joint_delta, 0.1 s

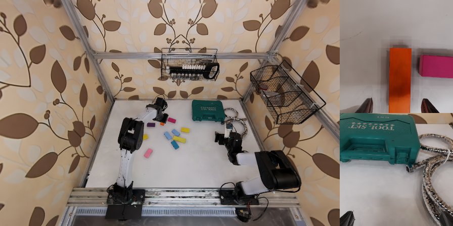R joints 5 86 18 42 7 2, 367 -292 70, 90 -4 -44, -3 -100 2, 93. L joints -20 129 102 -38 0 0, 502 130 46, 39 -14 -91, -33 -94 0, 55. Camera -127 59 889, 63 1 -77, 1 -100 -1

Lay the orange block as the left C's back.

L498501501499501500499
